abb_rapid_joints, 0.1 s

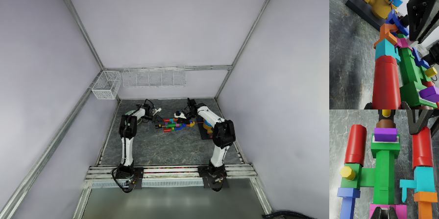R joints 16 109 89 -61 -48 -74, 340 -72 148, -9 74 -66, 100 9 -3, 8. L joints -12 129 95 -54 75 44, 382 59 111, -21 -95 -24, -73 -1 68, 24. Camera -108 38 889, 62 0 -78, -2 -100 -1
T_ROB_R: MoveAbsJ [16.4,109.4,89.1,-60.6,-47.5,-74.4], vmax, fine, tool0;
T_ROB_R: g_MoveTo 8.2;
T_ROB_L: MoveAbsJ [-12.0,129.4,94.9,-53.5,75.0,44.2], vmax, fine, tool0;
T_ROB_L: g_MoveTo 24.4;

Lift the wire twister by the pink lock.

T_ROB_R: MoveAbsJ [16.5,108.0,87.2,-56.2,-46.4,-69.2], vmax, fine, tool0;
T_ROB_R: g_MoveTo 0.0;
T_ROB_L: g_MoveTo 0.0;
